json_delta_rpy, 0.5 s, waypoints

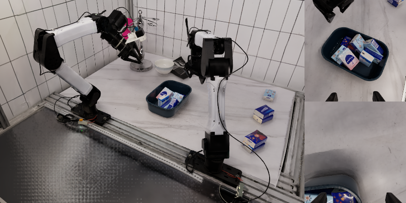R 392 -64 118, 25 1 -97, -22 -97 -7, 67. L 208 156 246, 32 -69 -65, -91 -42 0, 42. Camera -589 -391 718, 69 41 -59, 52 -86 1

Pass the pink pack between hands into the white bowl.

{"right": {"position": {"x": -73.2, "y": 94.4, "z": -12.0}, "rotation": {"roll": 0.6, "pitch": 13.5, "yaw": -3.8}, "grip": 0.76}, "left": {"position": {"x": 0.3, "y": -0.1, "z": 0.2}, "rotation": {"roll": 0.1, "pitch": -0.1, "yaw": -0.1}, "grip": 0.48}}
